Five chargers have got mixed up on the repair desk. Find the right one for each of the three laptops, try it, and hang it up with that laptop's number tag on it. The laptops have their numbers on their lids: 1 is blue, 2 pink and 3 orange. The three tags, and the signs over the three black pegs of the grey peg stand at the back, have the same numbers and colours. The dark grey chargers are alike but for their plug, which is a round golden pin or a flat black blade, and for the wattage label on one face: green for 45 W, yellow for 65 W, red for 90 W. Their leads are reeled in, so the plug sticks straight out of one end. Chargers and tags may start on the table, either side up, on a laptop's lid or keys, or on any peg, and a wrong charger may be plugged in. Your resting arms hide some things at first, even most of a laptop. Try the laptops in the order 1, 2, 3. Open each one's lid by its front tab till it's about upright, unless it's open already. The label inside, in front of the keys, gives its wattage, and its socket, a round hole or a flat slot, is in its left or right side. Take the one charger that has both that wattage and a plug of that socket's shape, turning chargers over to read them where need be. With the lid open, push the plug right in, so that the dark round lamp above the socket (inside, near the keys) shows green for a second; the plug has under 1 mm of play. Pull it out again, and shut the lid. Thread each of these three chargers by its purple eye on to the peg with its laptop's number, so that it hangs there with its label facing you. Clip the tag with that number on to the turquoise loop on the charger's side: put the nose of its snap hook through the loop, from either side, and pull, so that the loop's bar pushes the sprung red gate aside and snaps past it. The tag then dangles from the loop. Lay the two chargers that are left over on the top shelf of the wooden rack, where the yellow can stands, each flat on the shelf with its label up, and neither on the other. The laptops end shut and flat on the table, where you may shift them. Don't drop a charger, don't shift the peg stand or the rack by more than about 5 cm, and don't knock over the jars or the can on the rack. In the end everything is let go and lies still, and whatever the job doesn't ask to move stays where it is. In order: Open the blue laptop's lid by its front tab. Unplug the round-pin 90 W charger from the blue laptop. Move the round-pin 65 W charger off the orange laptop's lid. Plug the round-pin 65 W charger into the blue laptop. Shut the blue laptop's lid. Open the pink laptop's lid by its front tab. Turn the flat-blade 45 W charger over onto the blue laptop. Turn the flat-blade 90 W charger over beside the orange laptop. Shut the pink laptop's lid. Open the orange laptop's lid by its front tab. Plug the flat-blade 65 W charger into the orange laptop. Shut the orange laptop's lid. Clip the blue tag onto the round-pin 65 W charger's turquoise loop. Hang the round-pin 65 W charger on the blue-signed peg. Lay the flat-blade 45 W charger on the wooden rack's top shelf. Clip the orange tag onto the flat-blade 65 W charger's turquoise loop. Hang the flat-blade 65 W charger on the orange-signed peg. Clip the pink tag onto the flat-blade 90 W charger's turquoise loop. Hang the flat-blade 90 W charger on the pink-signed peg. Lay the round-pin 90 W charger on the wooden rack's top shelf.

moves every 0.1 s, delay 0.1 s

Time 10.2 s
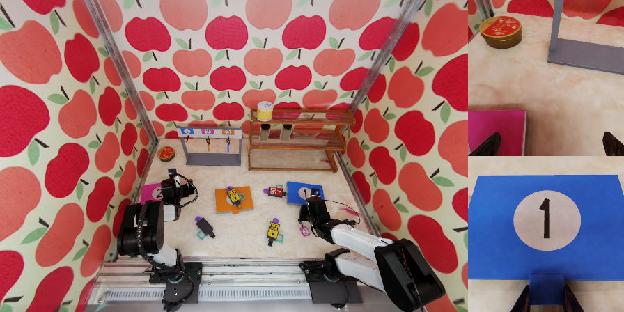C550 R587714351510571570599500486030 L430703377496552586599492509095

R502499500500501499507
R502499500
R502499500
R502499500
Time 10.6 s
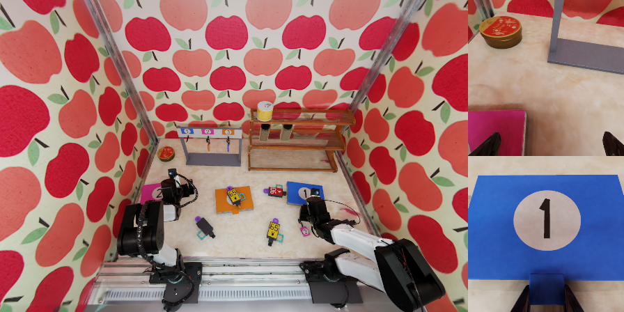C550 R587714351510571570599500486030 L430703377496552586599492509095

hold
hold
hold
hold
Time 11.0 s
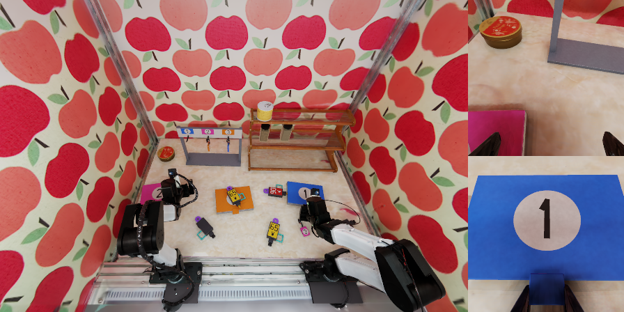C550 R587714351510571570599500486030 L430703377496552586599492509095

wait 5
R501490501502500499500
R500481502504500499500
R501473505505500499500
R501468509506501499500
R500466513507500499500
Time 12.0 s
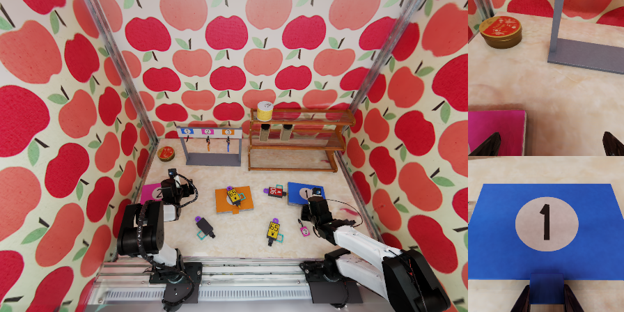C550 R588710350511570570599499485030 L430703377496552586599492509095

R500465516508500500500
R501464520509500500500
R501462523510500500500
R501460527512500500500
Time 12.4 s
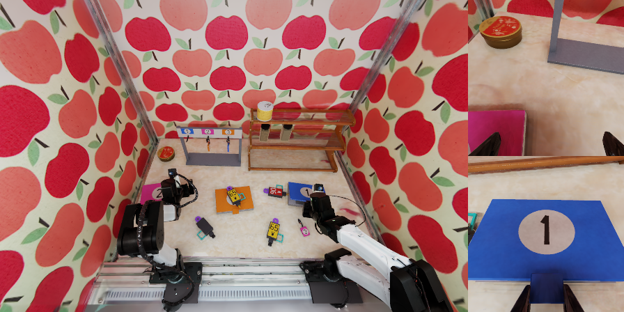C550 R589703352513570571599497485030 L430703377496552586599492509095

R500458530513500501500
R499457534515500502500
R499456537515500502500
R497464532514499502500
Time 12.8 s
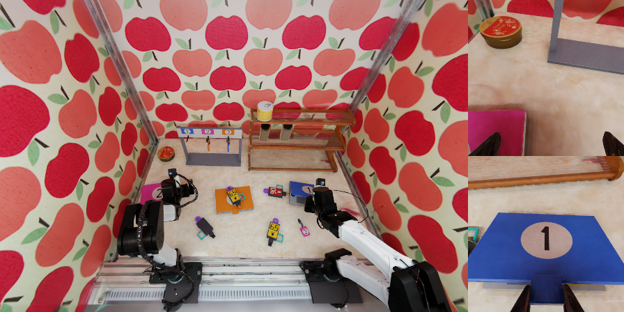C550 R591697356515568572599495484031 L430703377496552586599492509095

R495469527514498503500
R493473522513498503500
R493474522513498503500
R493474521513498503500
